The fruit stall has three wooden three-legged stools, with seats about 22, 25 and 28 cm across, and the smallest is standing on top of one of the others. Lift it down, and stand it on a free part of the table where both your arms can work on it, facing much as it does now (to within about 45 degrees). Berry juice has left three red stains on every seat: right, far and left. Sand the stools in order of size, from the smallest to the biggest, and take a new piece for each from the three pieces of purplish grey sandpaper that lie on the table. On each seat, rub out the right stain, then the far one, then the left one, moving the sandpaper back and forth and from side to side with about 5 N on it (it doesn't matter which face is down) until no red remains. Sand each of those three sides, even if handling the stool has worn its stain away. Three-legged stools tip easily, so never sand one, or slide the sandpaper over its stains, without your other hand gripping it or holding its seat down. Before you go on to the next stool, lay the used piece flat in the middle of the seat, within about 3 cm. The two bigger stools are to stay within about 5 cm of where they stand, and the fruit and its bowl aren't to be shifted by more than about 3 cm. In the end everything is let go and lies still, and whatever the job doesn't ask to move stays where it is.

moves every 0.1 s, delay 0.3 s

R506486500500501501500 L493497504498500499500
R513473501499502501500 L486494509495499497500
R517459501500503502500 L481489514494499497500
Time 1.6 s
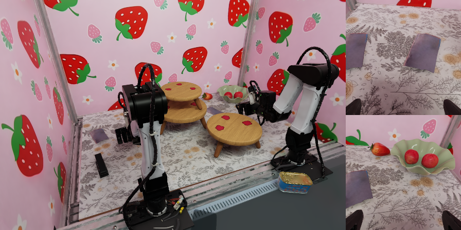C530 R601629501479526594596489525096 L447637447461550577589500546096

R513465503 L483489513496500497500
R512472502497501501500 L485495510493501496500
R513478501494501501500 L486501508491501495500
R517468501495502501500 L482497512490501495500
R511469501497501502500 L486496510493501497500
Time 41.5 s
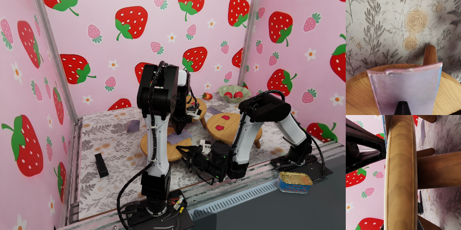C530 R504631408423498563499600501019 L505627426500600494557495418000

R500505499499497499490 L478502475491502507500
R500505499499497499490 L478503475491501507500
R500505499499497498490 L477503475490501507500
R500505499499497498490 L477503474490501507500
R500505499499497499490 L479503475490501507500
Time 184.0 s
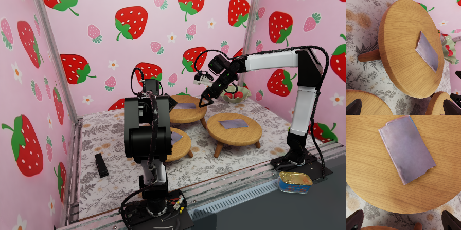C530 R537609471448582524545502589095 L492609444523556580564430531096

R486480509506499508500 L500495502
R489486507505499506500 L500495502
R493491505503500504500 L500495502
R497496503 L499495502
L499496502
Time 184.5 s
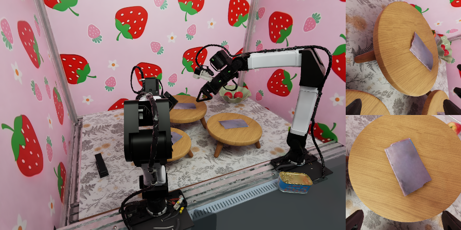C530 R533603473439574528543501590095 L492607444524554580565429528096

L499496502
L500496502
L500496502
L500497502
L500498501
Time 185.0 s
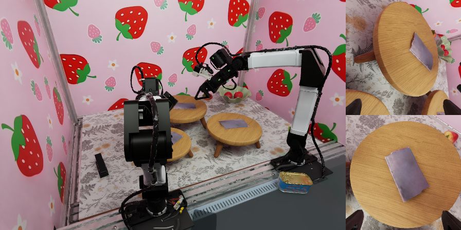C530 R532601474438573529543501590095 L492607444524554581565429528096

hold
hold
hold
hold
hold
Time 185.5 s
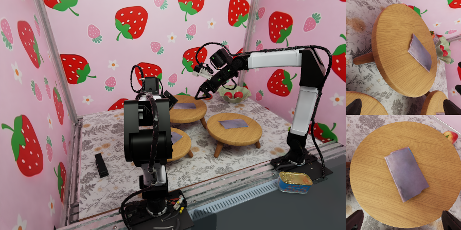C530 R532601474438573529543501590095 L492606444524553581565429528096

hold
hold
hold
hold
hold
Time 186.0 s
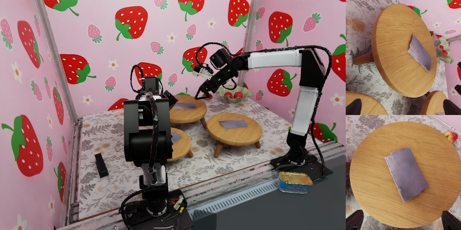C530 R532601474438573529543501590095 L492606444524553581565429527096

hold
hold
hold
hold
hold
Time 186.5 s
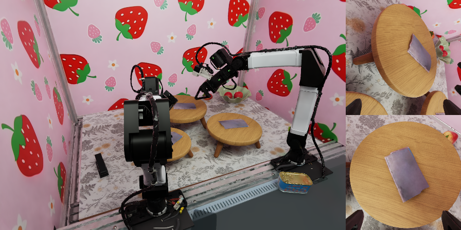C530 R532601474438573529543501590095 L492606444524553581565429528096

done
